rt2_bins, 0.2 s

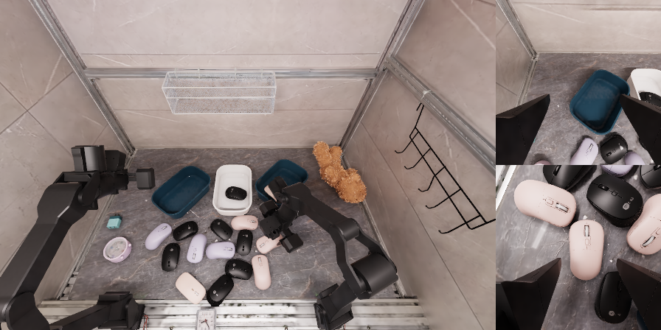R 237 -155 73, -13 24 -96, 88 47 0, 68. L 356 305 283, 76 -1 -65, 0 -100 1, 86. Camera -48 -56 803, 65 -1 -76, -1 -100 0

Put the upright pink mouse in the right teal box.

0 128 128 127 128 128 128 49 128 128 128 128 128 128 0
